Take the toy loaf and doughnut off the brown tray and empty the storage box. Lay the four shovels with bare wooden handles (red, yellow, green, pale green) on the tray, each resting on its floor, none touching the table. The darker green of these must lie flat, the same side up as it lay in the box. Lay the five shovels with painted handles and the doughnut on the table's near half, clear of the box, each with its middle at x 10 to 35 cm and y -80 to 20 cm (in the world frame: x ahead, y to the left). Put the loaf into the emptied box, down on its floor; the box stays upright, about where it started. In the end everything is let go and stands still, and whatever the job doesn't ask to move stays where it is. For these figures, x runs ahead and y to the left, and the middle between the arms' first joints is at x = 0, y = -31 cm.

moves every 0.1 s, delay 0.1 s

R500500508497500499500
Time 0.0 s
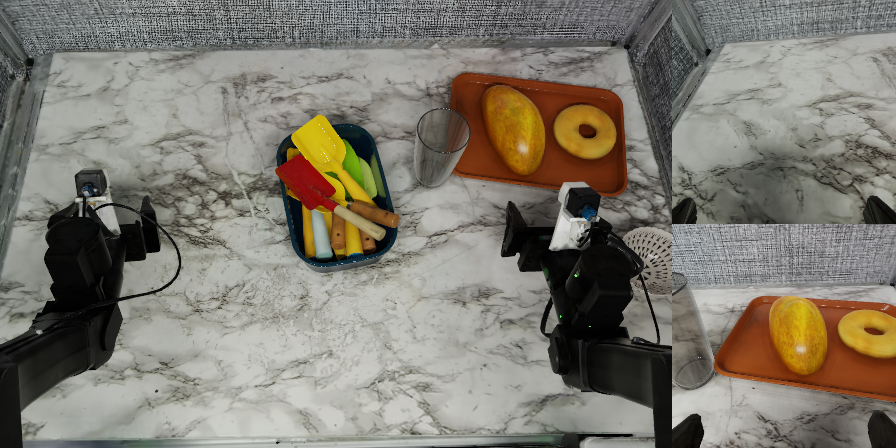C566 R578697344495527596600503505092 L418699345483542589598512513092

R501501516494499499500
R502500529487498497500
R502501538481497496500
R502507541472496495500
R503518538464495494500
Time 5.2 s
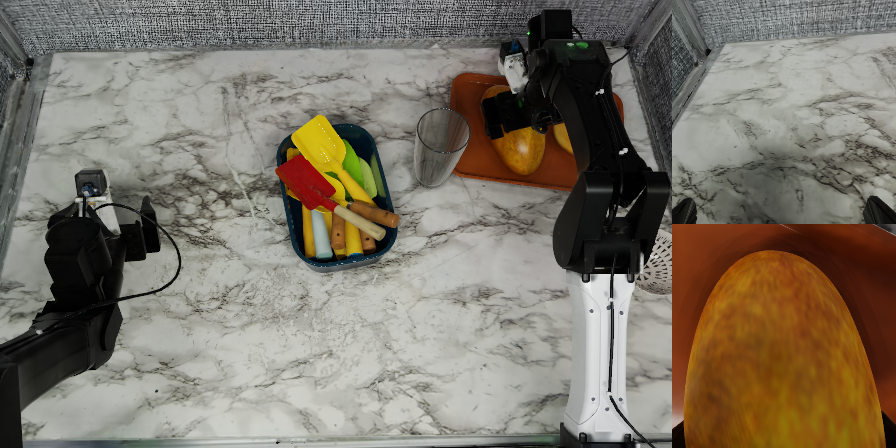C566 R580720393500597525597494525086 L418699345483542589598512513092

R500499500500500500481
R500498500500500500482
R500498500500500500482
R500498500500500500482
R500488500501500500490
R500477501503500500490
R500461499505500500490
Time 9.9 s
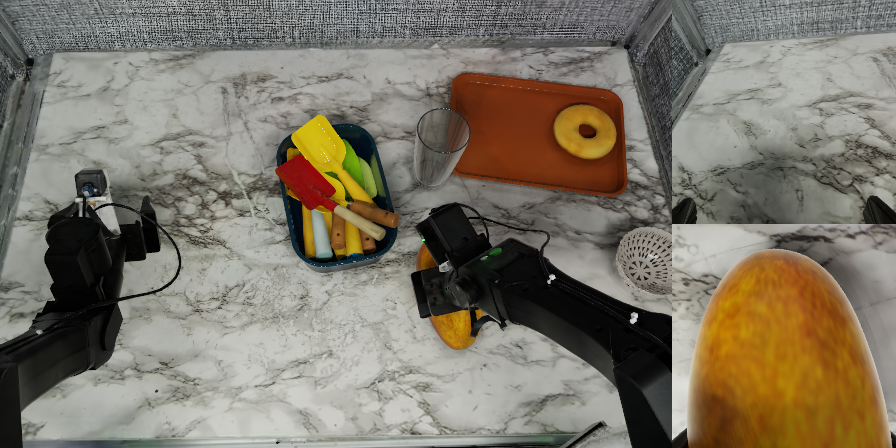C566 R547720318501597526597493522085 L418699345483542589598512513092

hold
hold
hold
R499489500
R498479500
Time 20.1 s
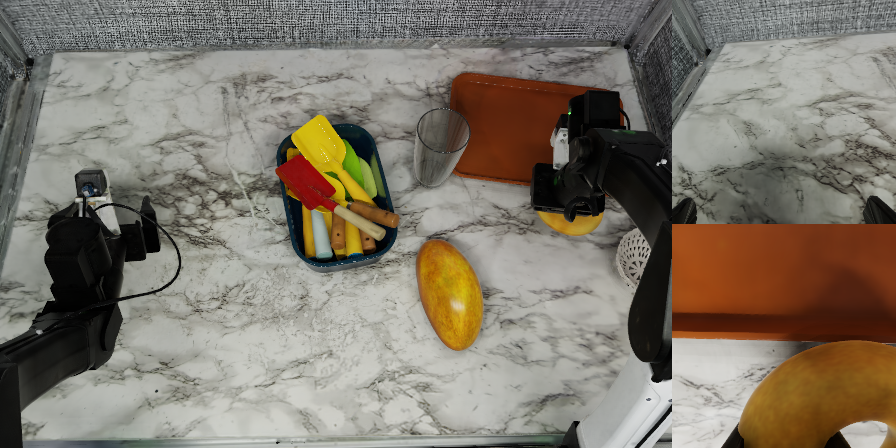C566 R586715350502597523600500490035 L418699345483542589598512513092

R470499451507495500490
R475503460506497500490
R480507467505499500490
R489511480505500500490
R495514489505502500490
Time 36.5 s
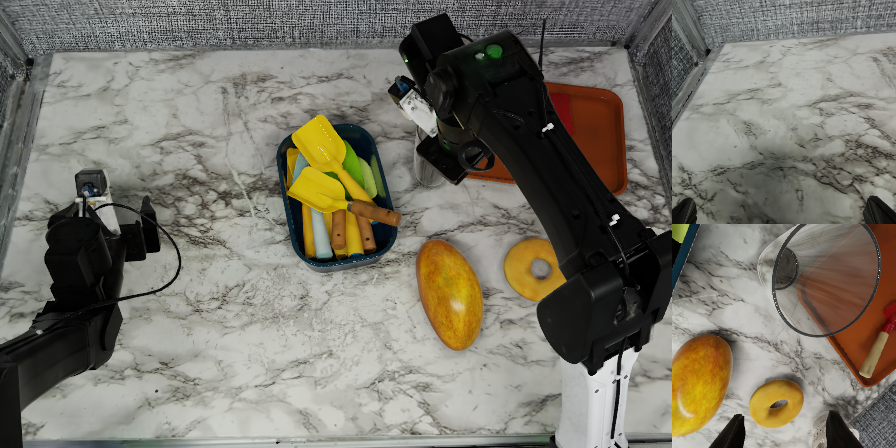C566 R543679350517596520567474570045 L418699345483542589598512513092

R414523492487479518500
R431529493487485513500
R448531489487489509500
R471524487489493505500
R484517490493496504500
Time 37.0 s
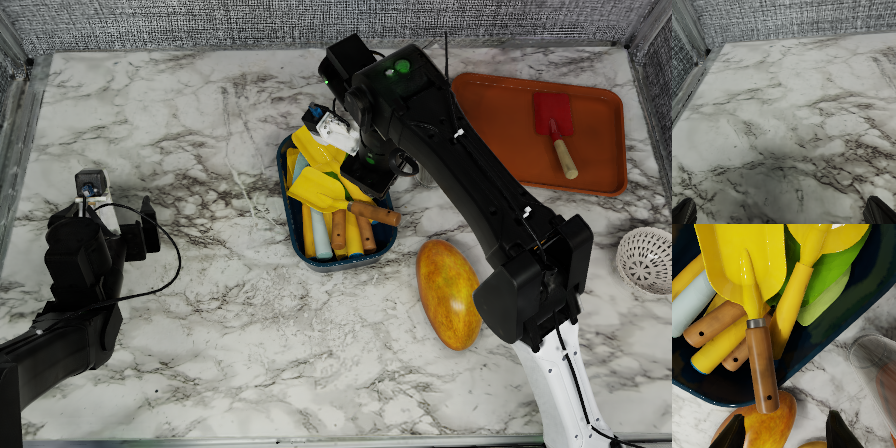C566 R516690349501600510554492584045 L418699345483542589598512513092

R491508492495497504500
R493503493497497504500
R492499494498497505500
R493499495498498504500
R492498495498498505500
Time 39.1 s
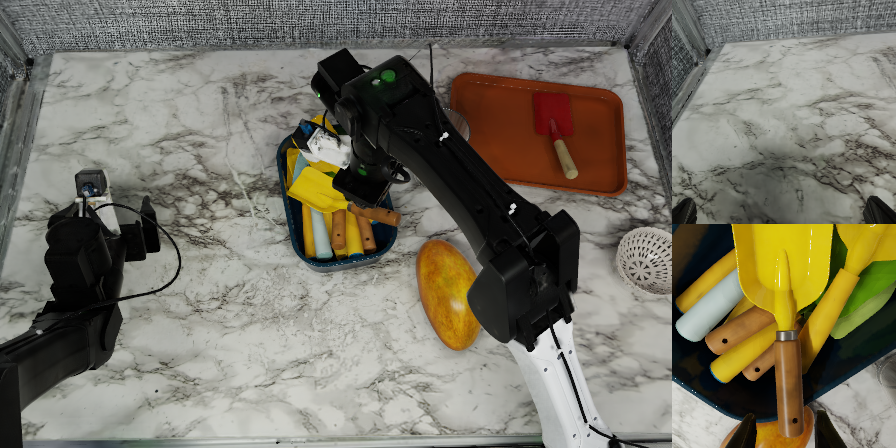C566 R514696345498600502549499587032 L418699345483542589598512513092

R505537502497495498500
R502532505
R500526506
R499520506
R500514505
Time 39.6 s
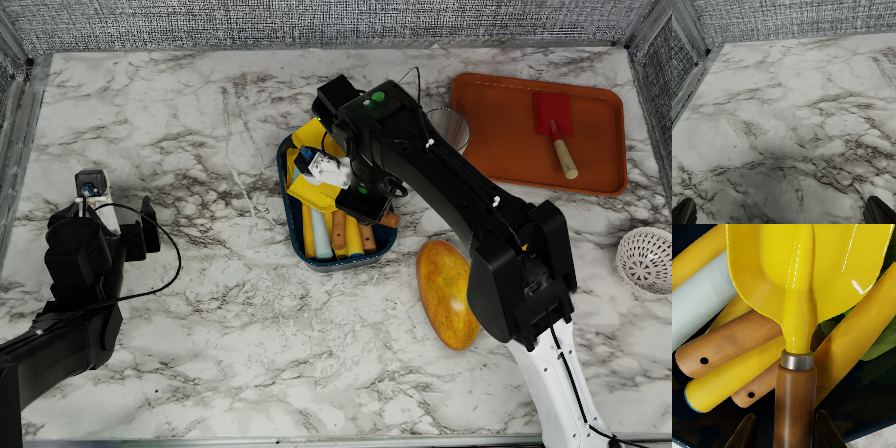C566 R515707344501600498544501590032 L418699345483542589598512513092

R501508505
R501504504
R502503503
R502503501
R503503501
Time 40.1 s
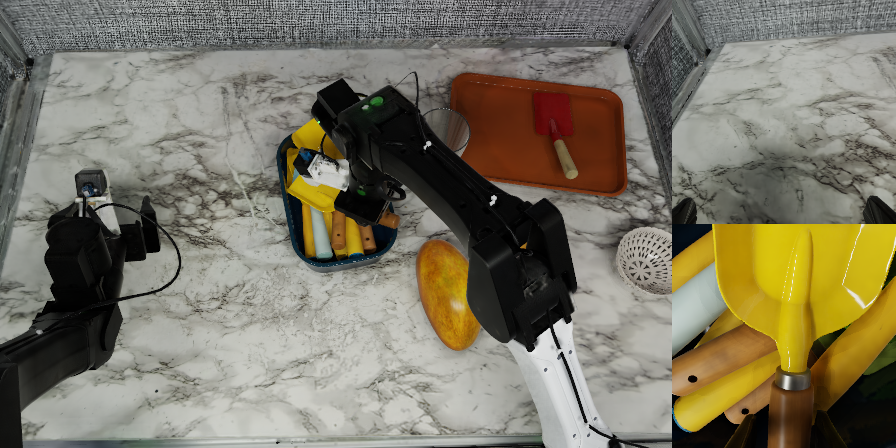C566 R514709345500600499543501590032 L418699345483542589598512513092

R503503501
R503503501
R502503500
R502503500
R502503500
R501503500
R501503500
R500503499
R500503499
R500503499
R500503499
R500502499
R500502499
R500502499
R500502499
R500502499
R500502499
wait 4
R500501500500500500468 L500500500500500500460
R499501500500500500468 L500500500500500500460
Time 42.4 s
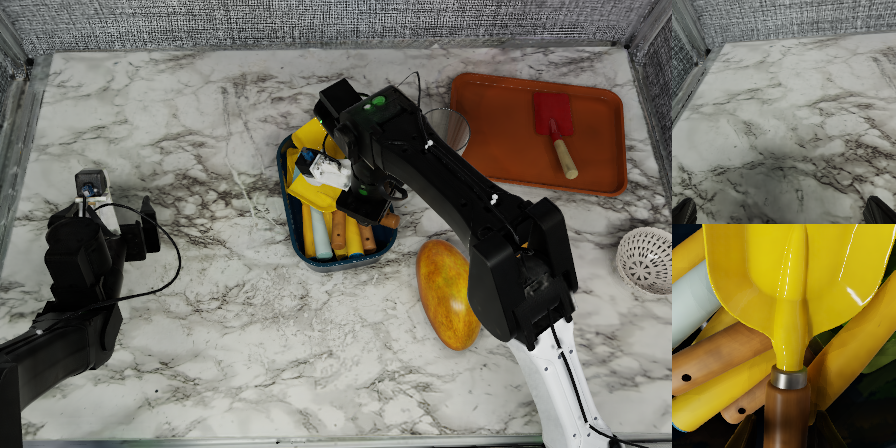C566 R515710345500600499544501590027 L418699345483542589598512513083

R500501500500500500479 L500500500500500500460
R500501500500500500479 L500500500500500500478
R500501500500500500479 L500500500500500500487
hold
hold
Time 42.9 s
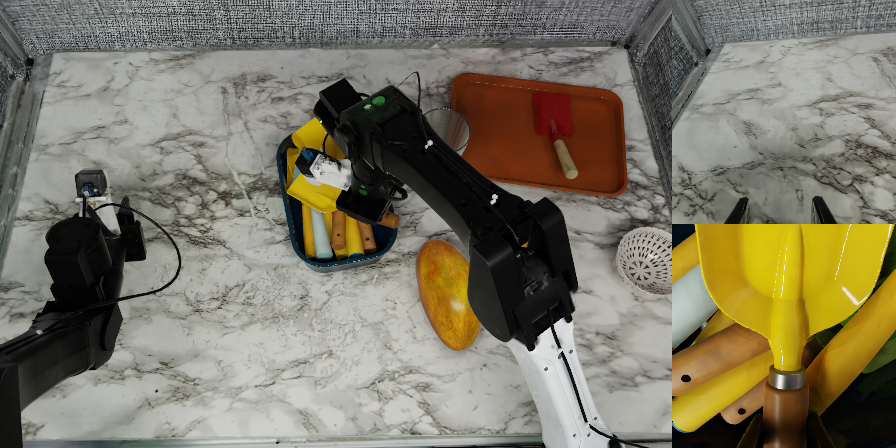C566 R515710345500600499544501590022 L418699345483542589598512513032

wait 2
R500491500 L507500501499499499500
R500481500 L514500501
R503468501502501501490 L527499502496497497500
R505456502503501502490 L536498503495495495500
R517442504507506504490 L546496505492492492500
R527428508512510507490 L549497503489488490500
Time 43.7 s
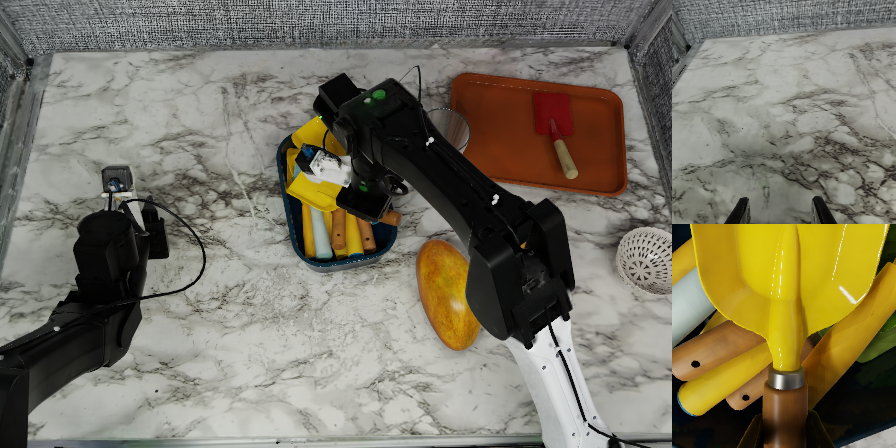C566 R515706345501600498544502590022 L429699346486545588599510511032

R540415510516516509490 L551501501485485488500
R548406511518520511490 L549508498481483488500
R551407513520523511490 L547516494477482488500
R553416514519525511490 L546519491475481488500
R556430522517527511490 L546518489475481488500
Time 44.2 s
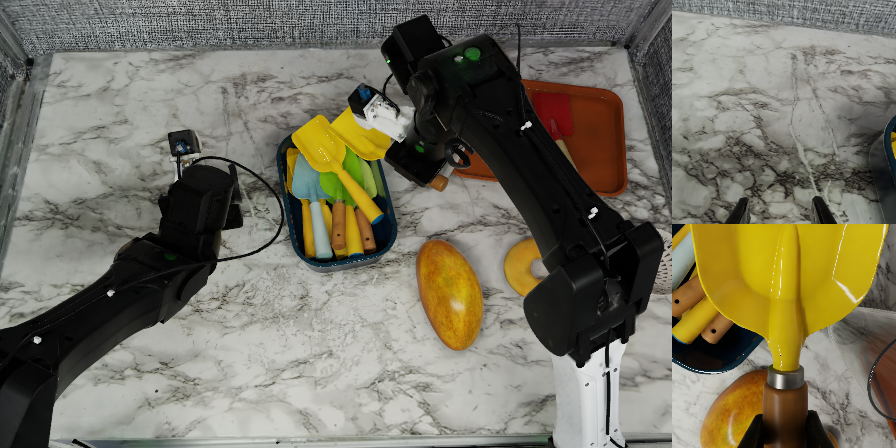C566 R532681351493599514562493578022 L456694352488559580598494519032

R558440531517528511490 L546517488475481488500
R557456545518528511490 L546516487475481488500
R554469554519527510490 L547516486474482489500
R546489562518525510490 L548516485475484489500
R539504570517524509490 L550516484475485490500
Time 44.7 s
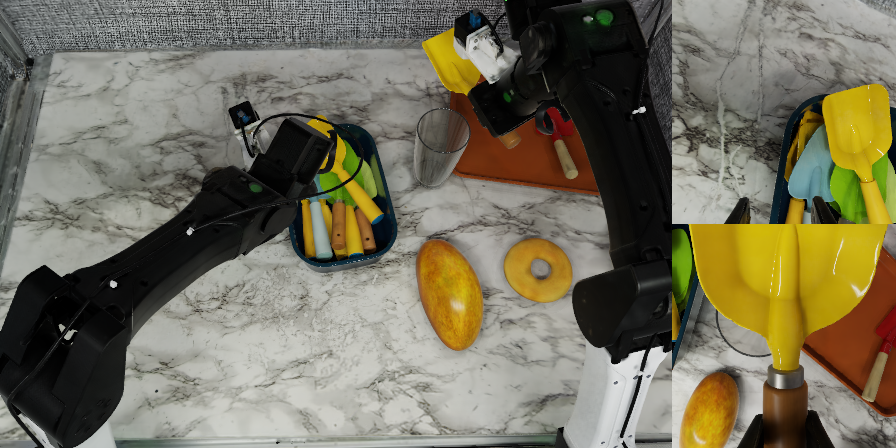C566 R556669364491595531586491550022 L481694356491577563591481537032

R533519569515522508490 L547516482477487491500
R529525566514520508490 L544515482478488493500
R519531549510515506490 L533515481481491496500
R512538535506512505490 L526514482483492499500
R504545522497507502490 L514514482486494501500
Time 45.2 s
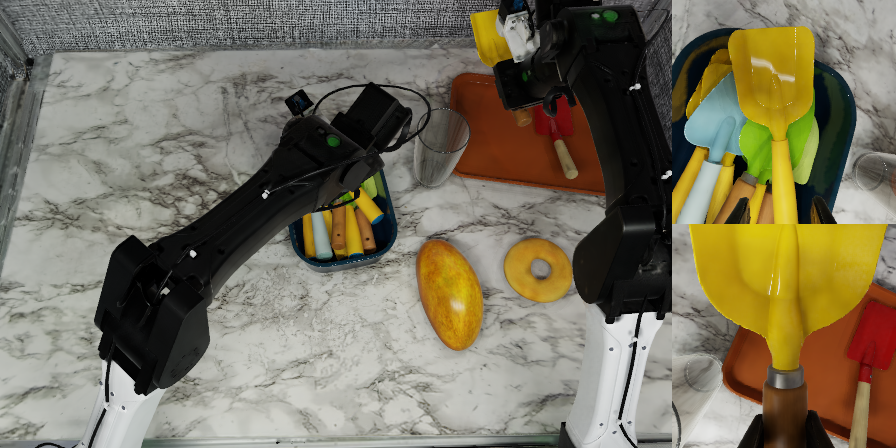C566 R568686384494593537596495528022 L504694357499588548582473550032

R501549517490505501490 L509513484488495503500
R500541515490503500490 L502513484490496504500
R501531507492503500490 L500512487491497504500
R501513500496502500490 L496513487492498505500
R501501502500502500490 L495512489494499505500
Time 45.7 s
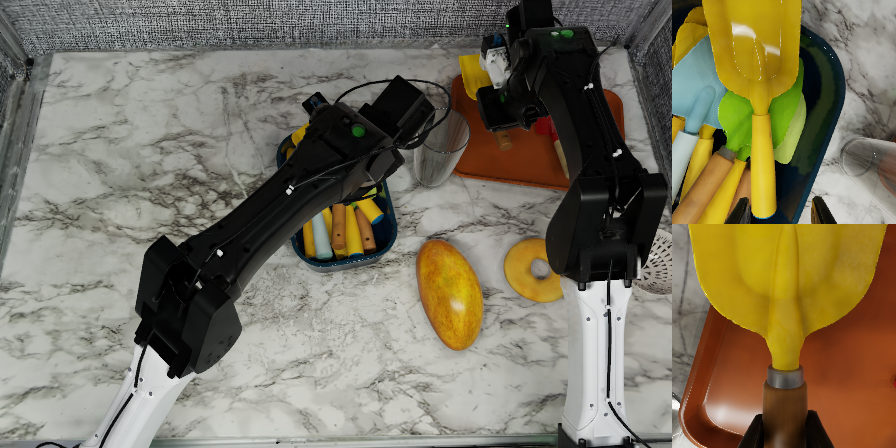C566 R569711387495598521597500525022 L510695356500591542579474555032

R501492506503502500490 L494512490495499505500
R501490507504502500490 L495511491495499504500
R501490507504502500490 L495511491495499504500
R501490507504502500490 L495511491495499504500
R501490507504502500490 L496509492496499504500
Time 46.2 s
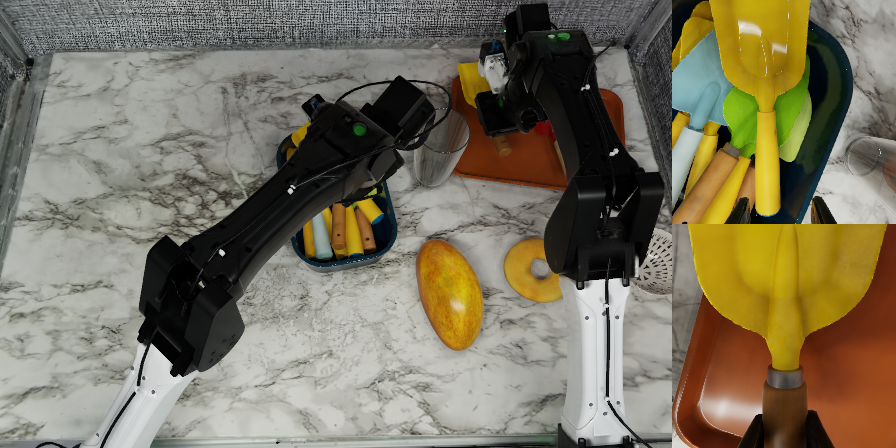C566 R569713386495598519597500524022 L510696355498592540579477557032

R501490507504502500490 L498506495498500503500
R501490507504502500490 L499502498
R501490507504501500490
R501490507504501500490 L499498502
R501492505 L499498502
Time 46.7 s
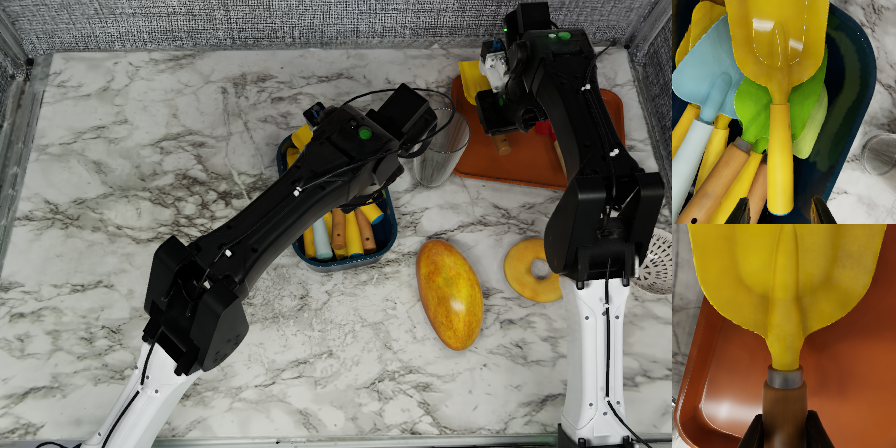C566 R569712387495598520597500523022 L509698353496593537580481557032

R501495503 L500498502
R501496501 L500498502
R501497500 L499498502
R501497500 L499499501
R501497500
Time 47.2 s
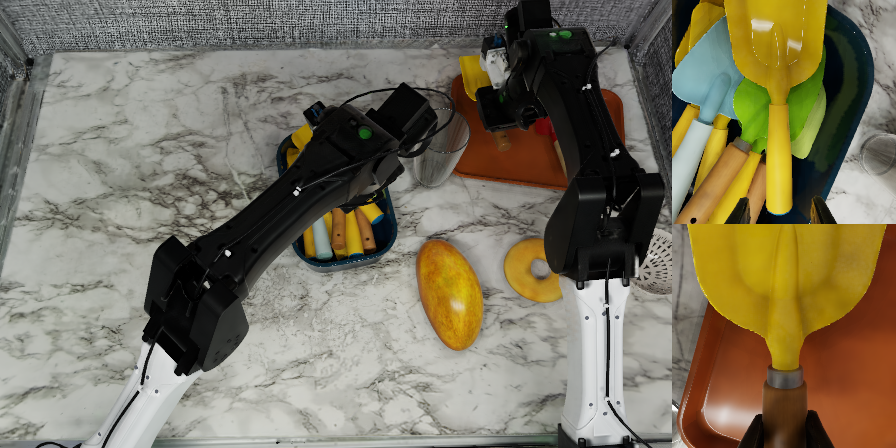C566 R568711388495597522597500523022 L510698353496593537580481557032

R501497500
R501497499
R501497500
R500497500
R500497499
R500497499
R500497499
R500497499
R500497499
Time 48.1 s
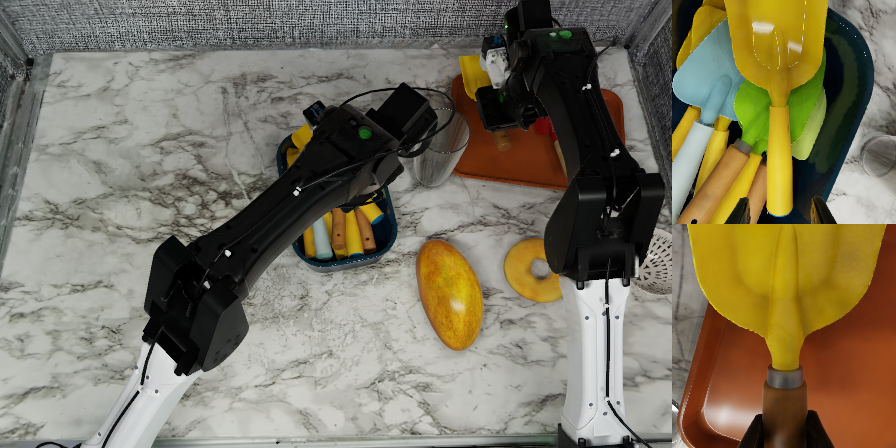C566 R568711388495597522597500523022 L509698353496593537580481557032

hold
hold
hold
R500502500
hold
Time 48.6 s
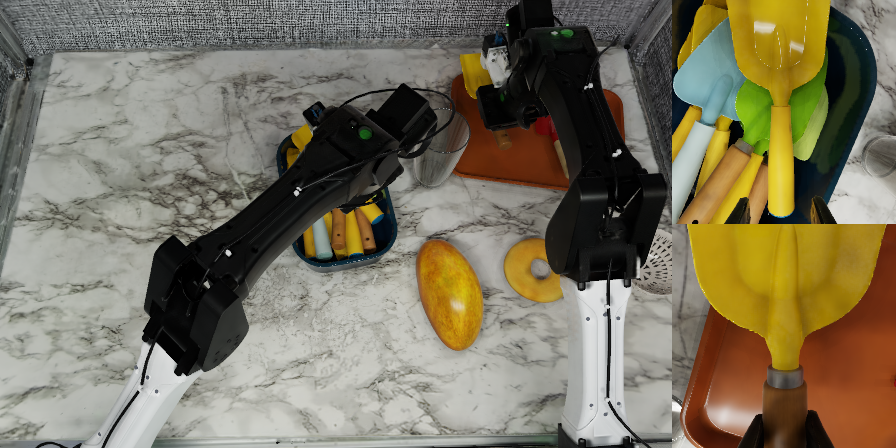C566 R568710388495597522597500523022 L509698353495593537580481557032

hold
R500508500498500500490 L501508503499500500500
R500514500497500500490 L502517506498500501500
R500522500496500501490 L502530510497500502500
R500530500495500501490 L503541513496500503500
R501536499495501500490 L502543512495501503500
R500539499495500500490 L500537512496500502500
R499538499496500500490 L498525511
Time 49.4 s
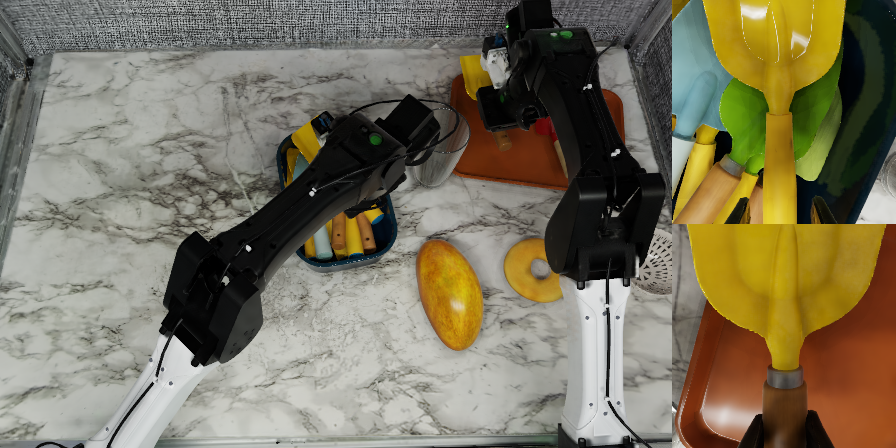C566 R569712388495597522597500522022 L510709355492594534580486558032

R499535499496500500490 L498517511
R499530500496500500490 L500511509
R499524500497500500490 L501509506
R499523499497500500490 L500510504
R499522499497500500490 L500511502
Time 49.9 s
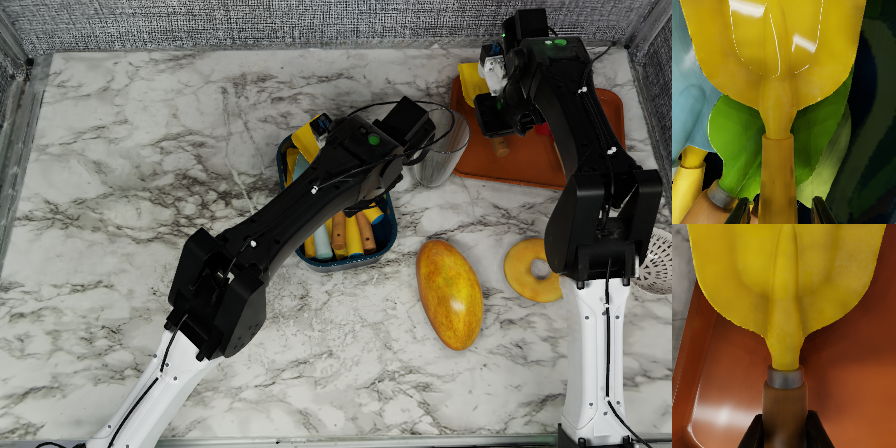C566 R569716388495598521597500522022 L510712357492594534580486558032

R499523498496500500490 L499511502
R499521498496500500490 L499511502497501500500
R499519498496500501490 L499510501497501500500
R499513499 L499507501
R499503501
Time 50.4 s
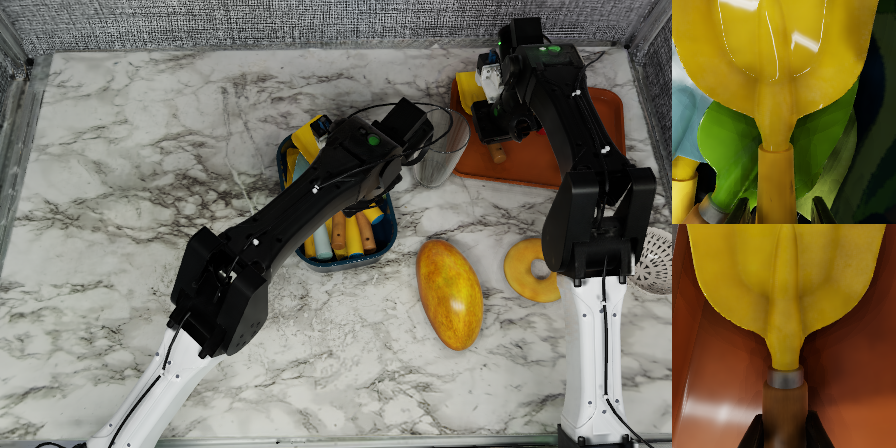C566 R569721387495598518597500522022 L510715358492594532580487558032

L502495500
L502495500
L501496500
hold
L499500498
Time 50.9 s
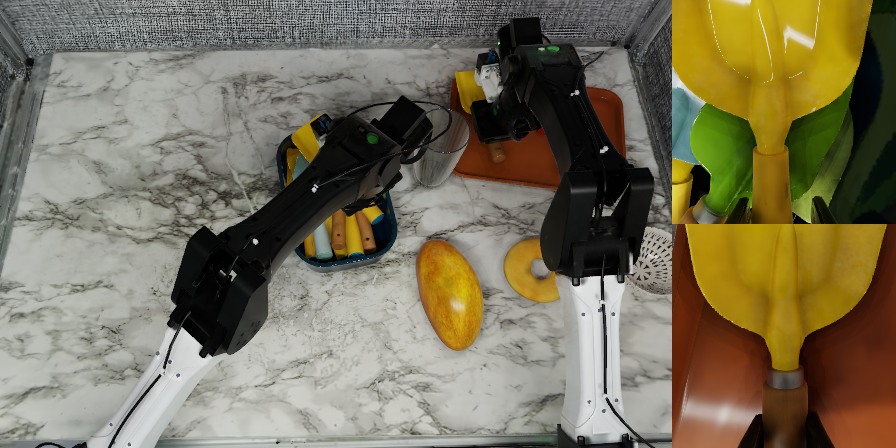C566 R569721388495598519597501522022 L510715359493594532580486558032

hold
R500500498
hold
hold
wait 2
R500500499500500499530 L499500499500500501469
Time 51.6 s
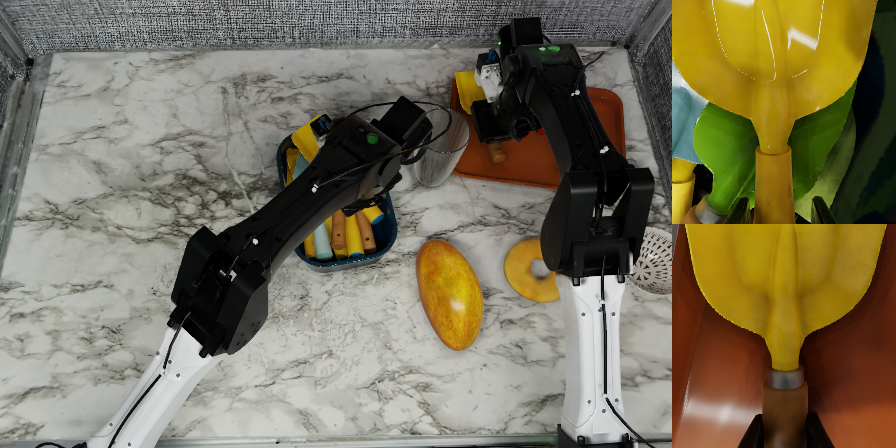C566 R569721388494598519597501522022 L510715358493594532580486558032

R500500498500500499530 L500500499500500501469
R500500499500500499525 L500500500500500500479
L500500500501500500480
L500500500501500500480
hold
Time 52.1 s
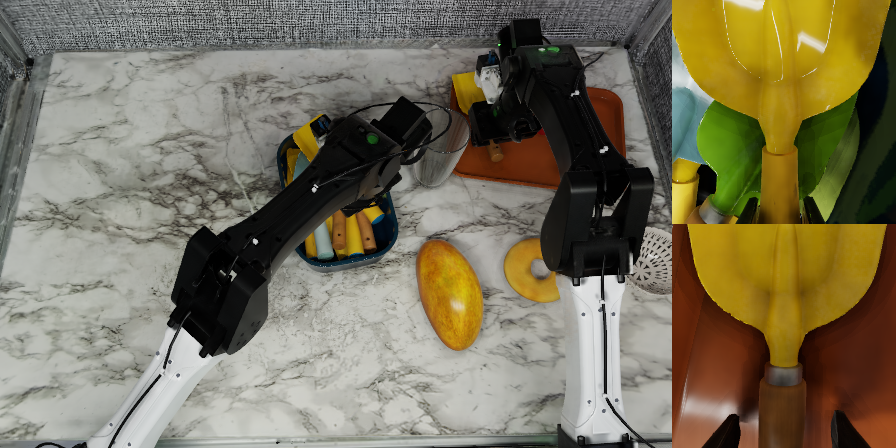C566 R569722387495598518597501522050 L510715358493594532580487558022

hold
R500488501 L499489500502500499490
R500477502503500500500 L499479501503500498490
R500458502508500500500 L499465501505500497490
R500440504513500500500 L499452501506500496490
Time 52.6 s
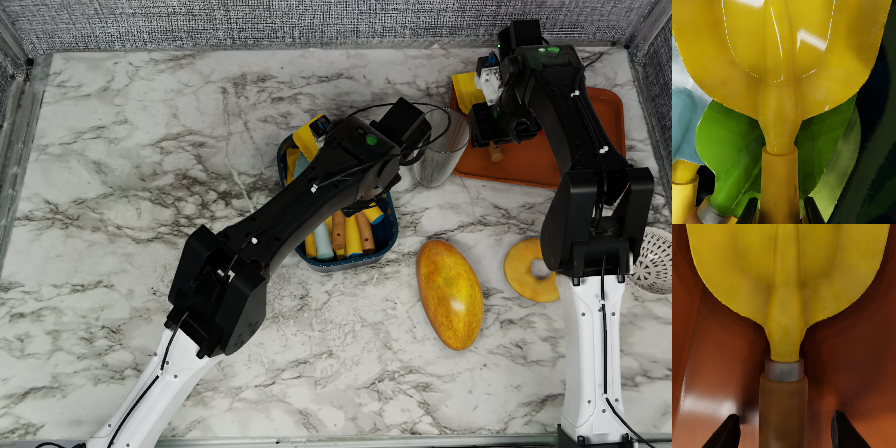C566 R569722386495598517598502522050 L510715358493594532580486558022

R500415506520500501500 L488442495507501496490
R500400511526500501500 L477437491506502496490
R499399512526500501500 L456444481501505500490
R499406511523501501500 L444452479497508502490
R488423503517502501500 L432469475496510503490
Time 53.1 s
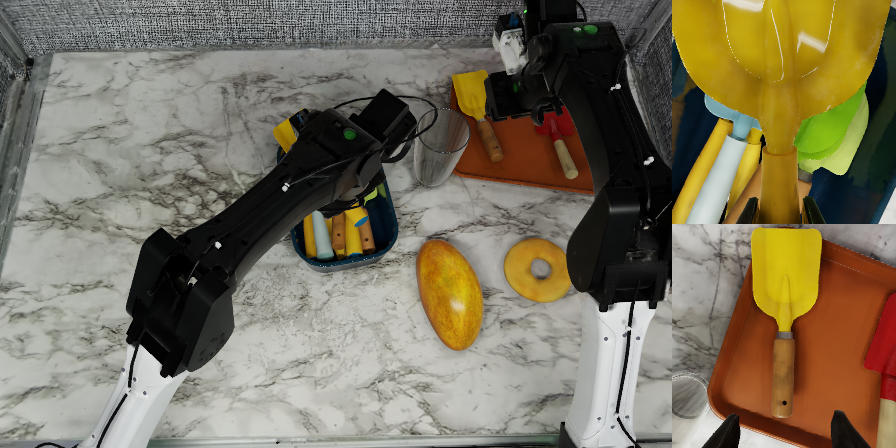C566 R569693387493593536598499522050 L500701351492595531582488556022

R478434495512503502500 L429480472495512502490
R459444480506504503500 L431487469496515501490
R441447471504504504500 L436487472498517499490
R430458463502505505500 L439489475500519498490
R429467459500507505500 L438492475500520498490
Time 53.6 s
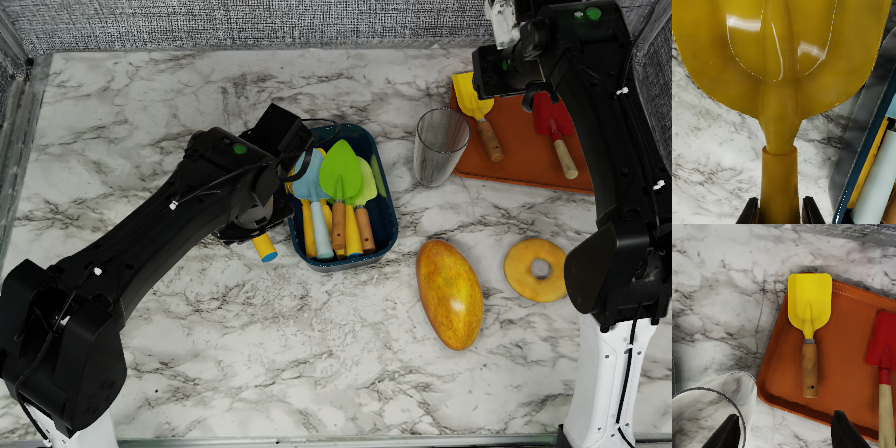C566 R556675382491589545598500520050 L468698334488597520588501547022

R434484458497510505500 L438497475500521499490
R438500459494512503500 L438501475499521499490
R442517461491512501500 L439506475499522500490
R444526463490512499500 L439509476499522500490
R447537466490512498500 L438512475500522500490
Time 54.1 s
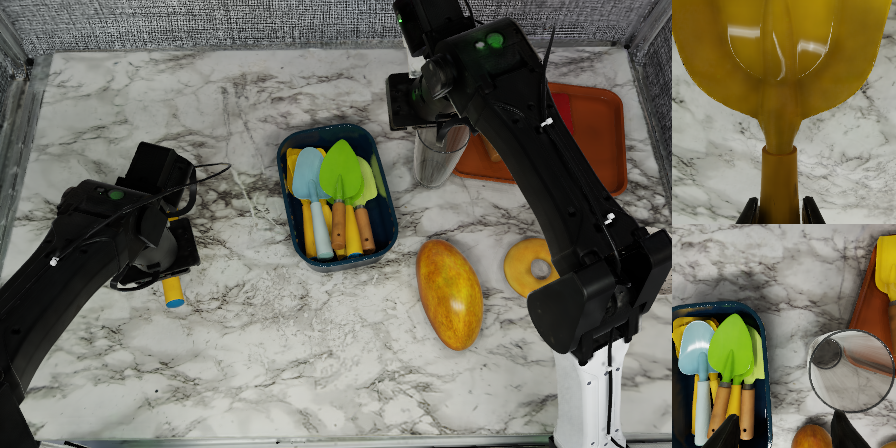C566 R526672364489591540599505514050 L439701318490599513595505530022

R449550468488512496500 L438513476500522500490
R454555472487511493500 L442512479501521501490
R459553475487510491500 L447511483502520501490
R471544483490508491500 L456508488503518500490
R482535487493507492500 L463506492504516500490
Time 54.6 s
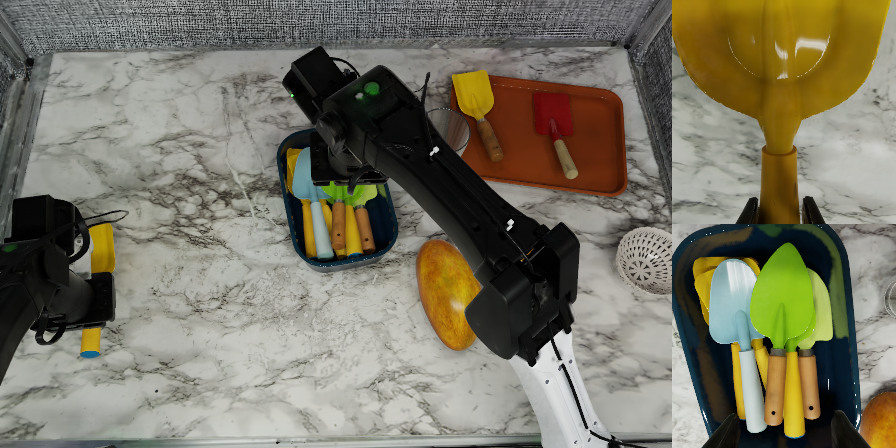C566 R504690351498597525600501506050 L413708303491599507598508515022

R496525492496505494500 L474502499505513500490
R501519497498504495500 L482500503506511500490
R503512501500503496500 L491497508506509500490
R503508503501502497500 L496496510506506499490
R503508503501501497500 L499495510506504499490
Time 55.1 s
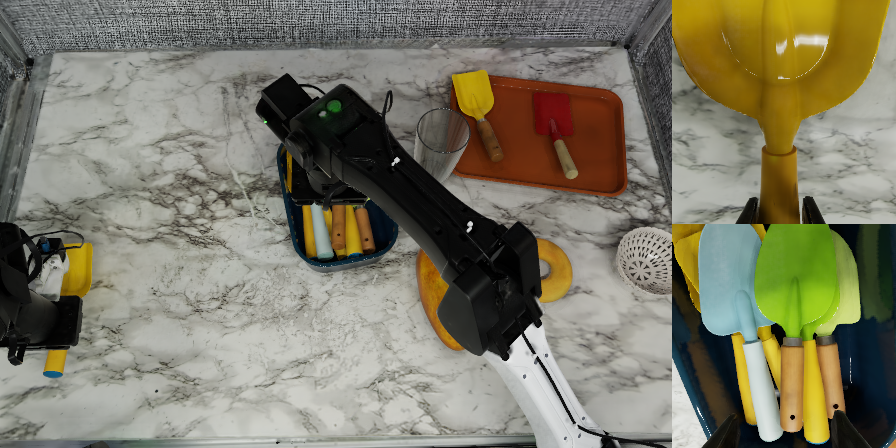C566 R501698347503598519600496501050 L403711298491599506600508505022

R502508503 L500495510506502499490
R502506503 L500495509506501499490
R502504504 L500495509505501499490
R501504503 L500495508505500499490
R501504502 L500497506503500499490
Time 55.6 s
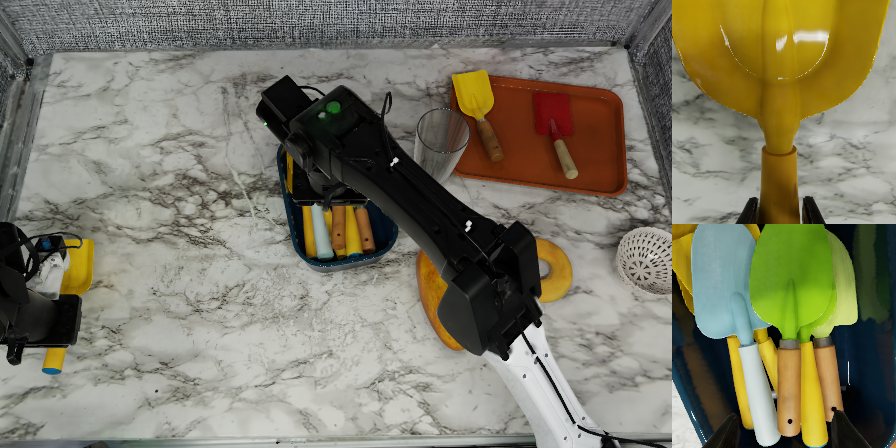C566 R502699347505598519600495501050 L403711299492599509600508502022

R500502502 L500497504
L500498503
L499498502
R499498501 L499498502
R499498500 L499498502
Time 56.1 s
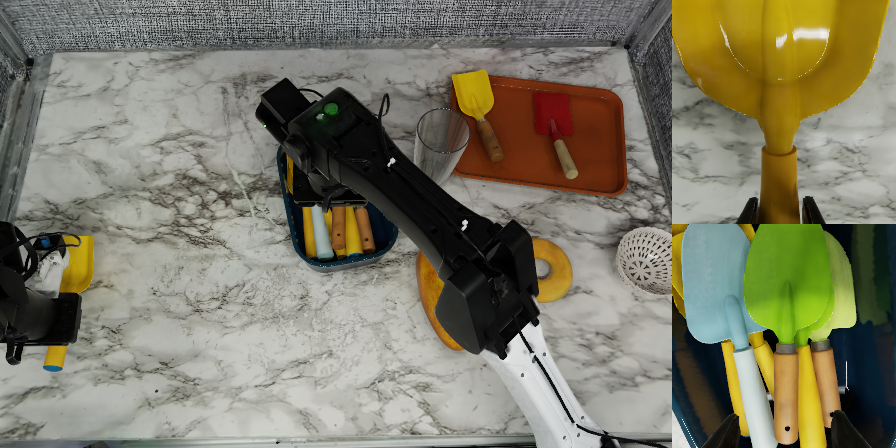C566 R502700348506598520600493500050 L403710300493599511600507502022

L499498502
L499498502
L499498501
L499499501
hold
hold
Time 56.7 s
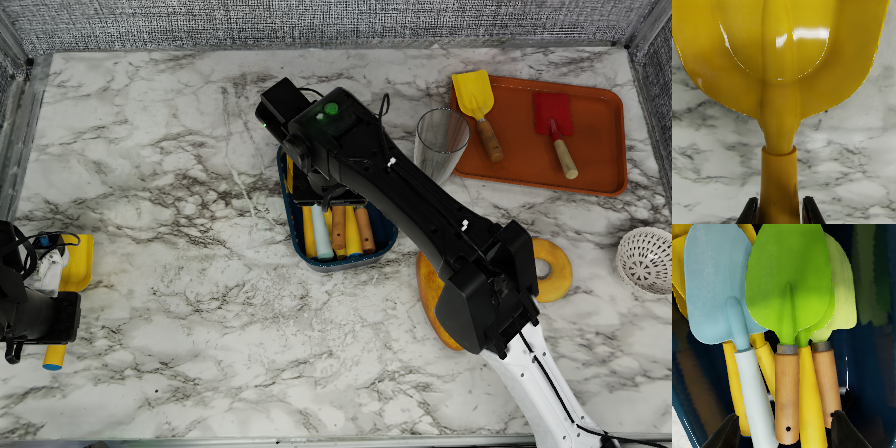C566 R502700348506598520600494500050 L403710300493599512600507502022

hold
R500508501498499499480 L500506500
R500517502496499498481 L500513500499500499490
R501530503494499496489 L500520500498500499490
R504540503492499494500 L501528497496500498490
R506539500492499494500 L503531494496500498490
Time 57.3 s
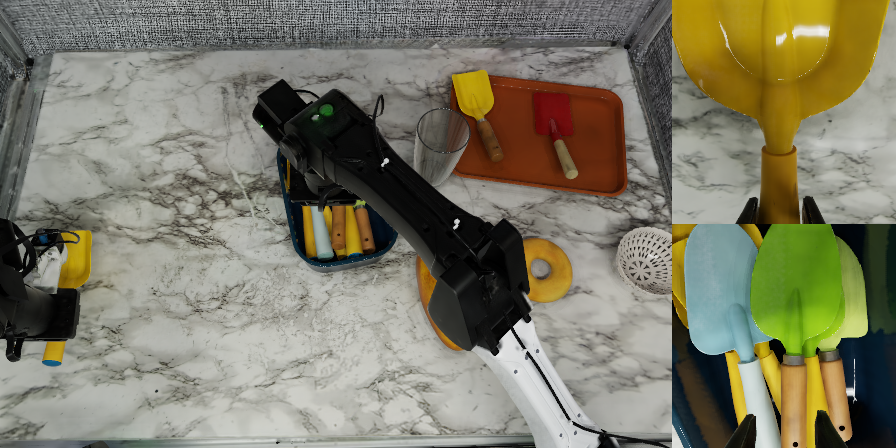C566 R500705350507598519600493501032 L402711302492599513600508503022

R506532500493499495500 L503530493496500498490
R507521500494499497500 L503524495
R506515501496499498500 L502521496
R506511500496499499500 L503517495
R505510499496499499500 L503514493
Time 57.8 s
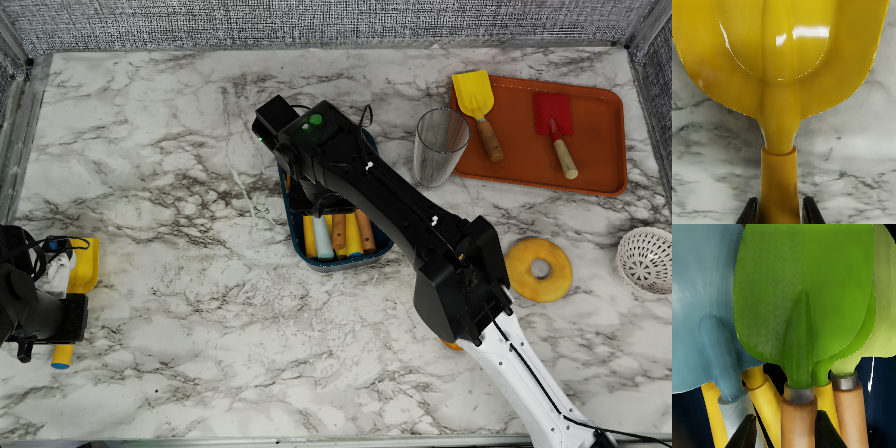C566 R501714350512598514599488502032 L402718302493599512600507503022

R505509498496500499500 L504512492497500499490
R505509498496500499500 L504511491497500498490
R504509499497500499500 L504511490496500498490
R504509498497500499500 L505511490496500498490
R504508498497500499500 L504509492497500498490
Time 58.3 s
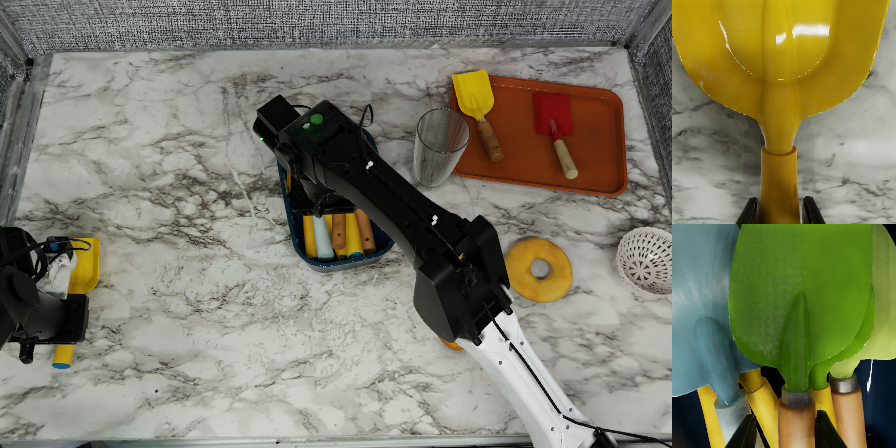C566 R501715350512598514599487502032 L402719302493599512600507503022

R502506498 L503506495
R501503497 L501502499
R499499498 L500501500
R499498498
R499498498
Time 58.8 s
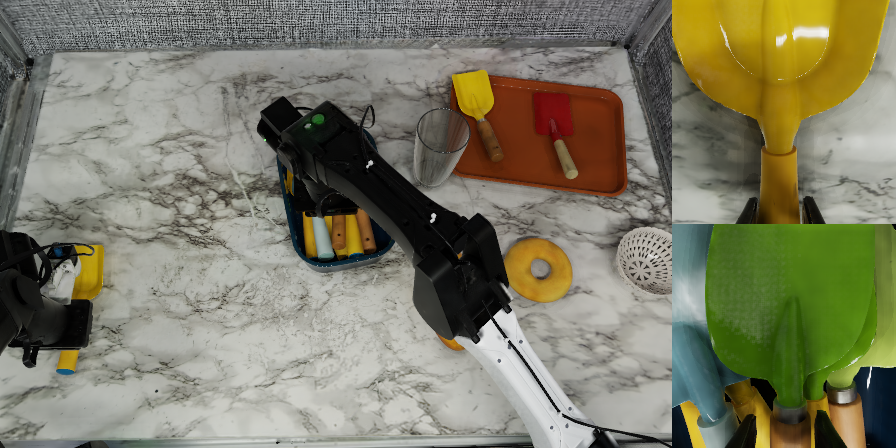C566 R503717350513598512599486502032 L403721301494599510600506503022

R499498498
R499499498
R499498498
hold
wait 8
R500499501500500500468 L500500500500500500530
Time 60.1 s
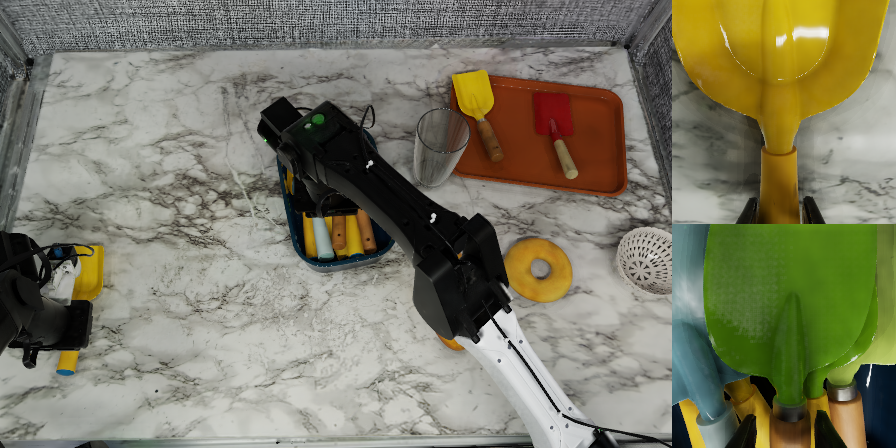C566 R503717350513598511599486502032 L403721300494599510600506503022

R500499501500500500468 L500500500500500500530
R499499502501500501480 L500500500500500500525
R499502503501500500480
R500503503501500500480
R500502503
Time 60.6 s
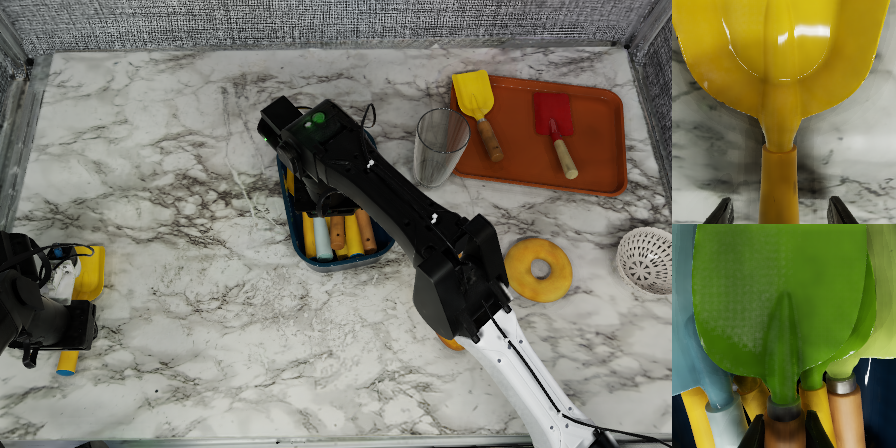C566 R503716349513599510599487503021 L403721300494599510600506503050

R500502503
R500500499 L501491500
R500498496 L502483500
R501486496502500500490 L502471501
R501474498504500502490 L502459503
R500460498507500505490 L513458510501499501500
R499445500511500508490 L525465511
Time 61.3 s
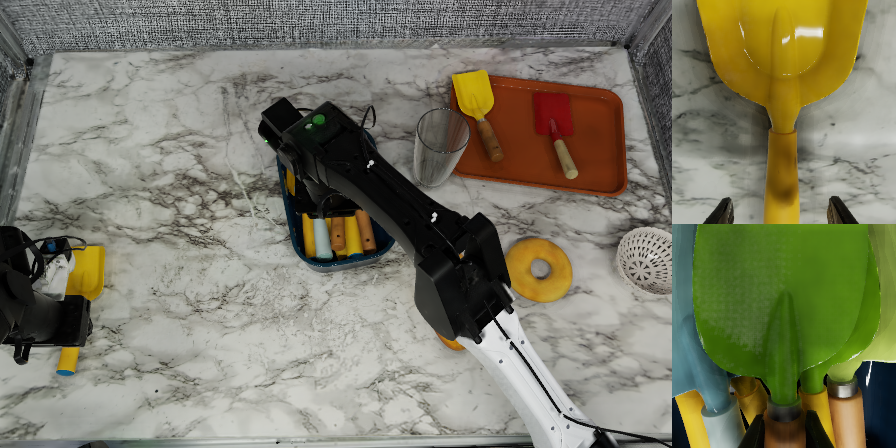C566 R503717349513599510599487503021 L403714301494599511600506503050

R497424503517500512490 L543472515497498499500
R494410506522500516490 L552474517497495498500
R504408512522500514490 L557473522497492498500
R516412516520501510490 L559475524497489498500
R538426524517501504490 L560478524496488499500
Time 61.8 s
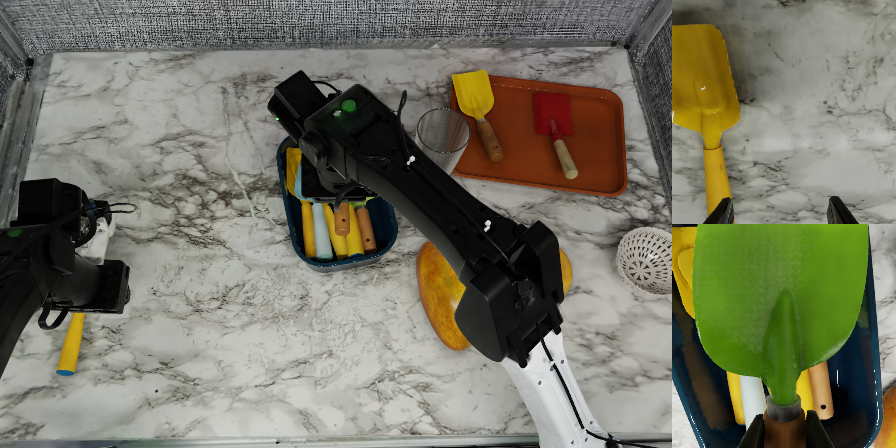C566 R504693348501597525600499502021 L422704311498599511600503498050

R559436530515502499490 L560480524497487499500
R578444534513502494490 L560483525497487499500
R584448535512502491490 L560485525497487499500
R584458533511500489490 L561488526497488499500
R582466532510499489490 L562490525497488499500
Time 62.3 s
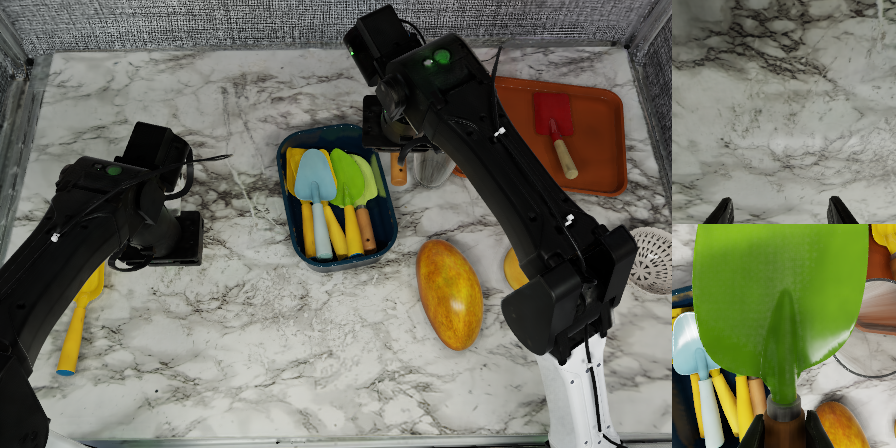C566 R527677361504593536600497497021 L448698325501600509600499504050

R582480530507498488490 L562494524497489499500
R582490531506498487490 L562497524497489499500
R579503532504498488490 L562499523496490499500
R575513533502497488490 L561501522496491499500
R568527533500497490490 L555501519496492500500
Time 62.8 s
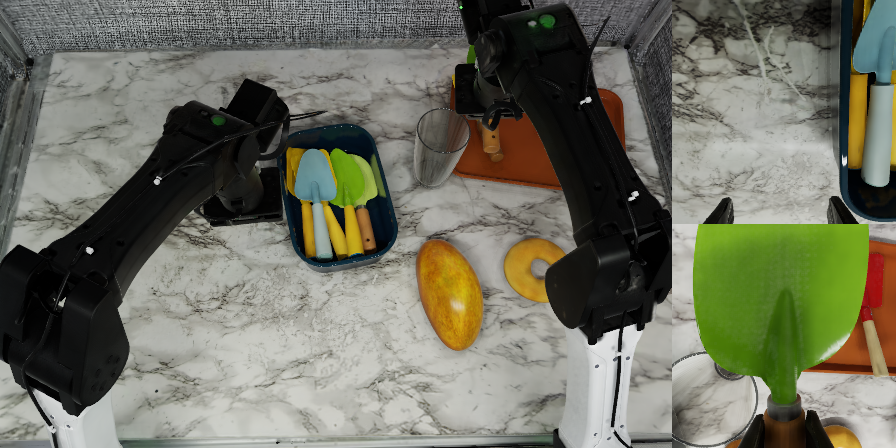C566 R560676374517591537599484495021 L474697339503600509599496511050

R562543533497497490490 L548502514497493500500
R544557525490496493490 L535502507496494501500
R528562519486496495490 L525501502496495502500
R512553512487496497490 L514501498496496503500
R504542506489497499490 L509501496496497503500
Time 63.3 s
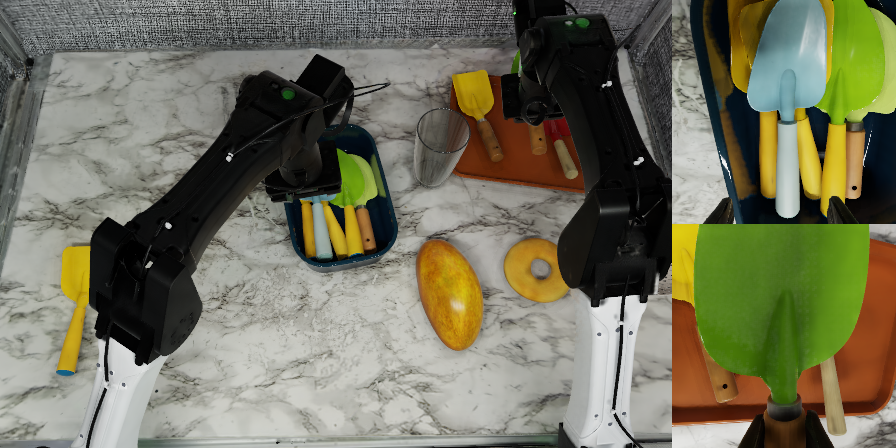C566 R580698383525594525597475499021 L492698348507599508598492516050

R501525500493498500490 L504501492496498504500
R500514501497499500490 L502501492497498503500
R499504500 L501501492497498503500
L501501493498499503500
L501501494498499503500
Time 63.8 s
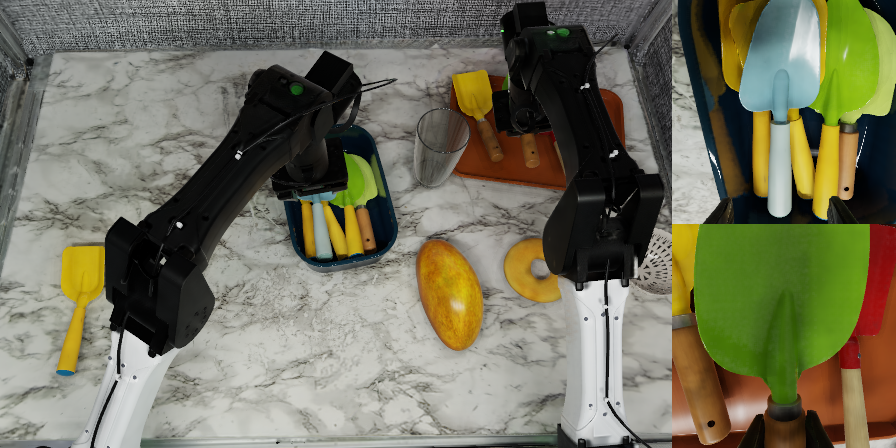C566 R581709383526595517596474503021 L493698348506600506598493517050

L502501494
L502502496
L500501497
R500498502
R500497502 L497500501
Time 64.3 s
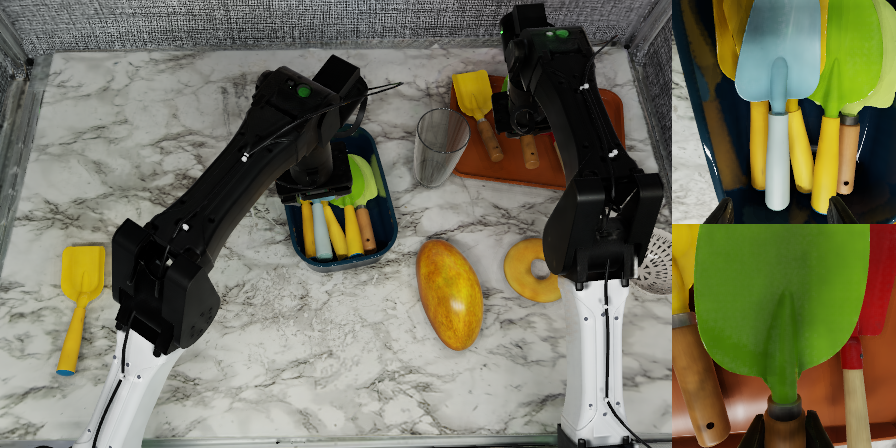C566 R581710383526595516596474503021 L495698347504600504598495518050

R500497501 L498500502
R499497501 L499500502
R499497501
R500498501
R500498500
